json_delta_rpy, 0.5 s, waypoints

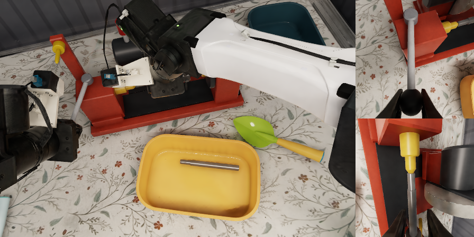R 443 -13 132, 50 17 -85, 87 -6 50, 32. L 353 178 144, 59 -21 -78, -32 -95 1, 28. Camera 61 -12 625, 48 -4 -88, -22 -97 -8

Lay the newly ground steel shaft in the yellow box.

{"right": {"position": {"x": 5.2, "y": 5.0, "z": -20.0}, "rotation": {"roll": -0.3, "pitch": 0.7, "yaw": 1.7}, "grip": 0.34}, "left": {"position": {"x": -0.2, "y": -0.9, "z": -0.1}, "rotation": {"roll": -0.1, "pitch": -0.1, "yaw": -0.3}, "grip": 0.23}}
